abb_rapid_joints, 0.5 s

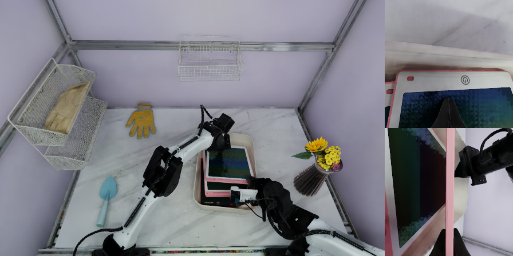R joints 40 46 14 6 20 -72, 252 -163 127, 86 28 -43, 45 -1 89, 6. L joints -41 144 128 -48 -2 -40, 450 -82 52, 35 -27 -90, -5 -96 27, 0. Camera -126 65 895, 63 -1 -77, -1 -100 1
T_ROB_R: MoveAbsJ [39.6,46.2,13.7,6.2,20.0,-72.0], vmax, fine, tool0;
T_ROB_R: g_MoveTo 5.5;
T_ROB_L: MoveAbsJ [-41.2,144.2,128.3,-48.2,-1.8,-40.4], vmax, fine, tool0;
T_ROB_L: g_MoveTo 0.0;

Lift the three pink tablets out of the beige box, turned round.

T_ROB_R: MoveAbsJ [37.8,45.3,13.2,6.4,15.1,-72.4], vmax, fine, tool0;
T_ROB_R: g_MoveTo 0.0;
T_ROB_L: MoveAbsJ [-40.1,145.0,126.2,-47.3,-3.6,-39.4], vmax, fine, tool0;
